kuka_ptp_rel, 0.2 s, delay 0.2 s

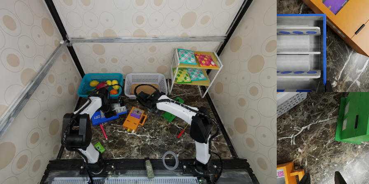R joints 49 114 100 -71 31 82, 326 -65 142, 41 -29 -86, -57 -82 1, 34. L joints -3 95 66 -53 21 67, 319 228 89, 11 -36 -93, -95 -32 1, 3. Camera -122 65 875, 64 0 -77, 0 -100 0

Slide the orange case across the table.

R: PTP_REL {A1 -0.20, A2 2.26, A3 2.59, A4 -0.43, A5 -3.48, A6 -1.12}
R: GRIP(21.4)
L: GRIP(0.0)
